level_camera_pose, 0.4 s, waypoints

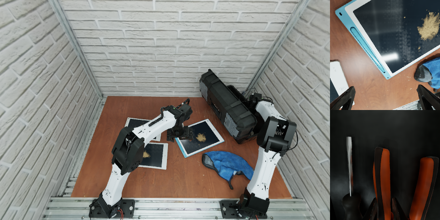R 507 775 542, -9 97 22, 96 2 27, 22. L 99 707 364, 26 96 -4, 96 -27 -8, 91. Camera 800, 1 77 64, 100 -1 0
R627694386491597522596502527022 L525677341526596496596473492091

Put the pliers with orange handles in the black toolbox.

R628693386493597524596501526000 L525677341526596496596473492092
